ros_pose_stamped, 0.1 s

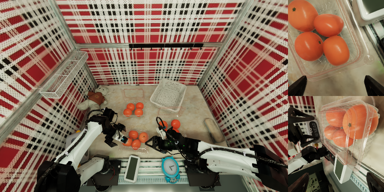R 100 11 123, 8 84 -53, -6 -53 -85, 94. L 156 215 106, -6 -37 -93, -86 49 -14, 94. Camera -51 54 796, 64 0 -77, -1 -100 0
right_pose: {position: {x: 0.1001, y: 0.0114, z: 0.1230}, orientation: {x: -0.873, y: 0.044, z: -0.021, w: 0.485}}
right_gripper: {position: 0.0944}
left_pose: {position: {x: 0.1564, y: 0.2152, z: 0.1055}, orientation: {x: 0.482, y: -0.855, z: 0.148, w: 0.121}}
left_gripper: {position: 0.0944}

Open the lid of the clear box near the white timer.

right_pose: {position: {x: 0.0992, y: 0.0152, z: 0.1075}, orientation: {x: -0.869, y: 0.046, z: -0.022, w: 0.492}}
left_pose: {position: {x: 0.1637, y: 0.2112, z: 0.0975}, orientation: {x: 0.478, y: -0.857, z: 0.159, w: 0.102}}
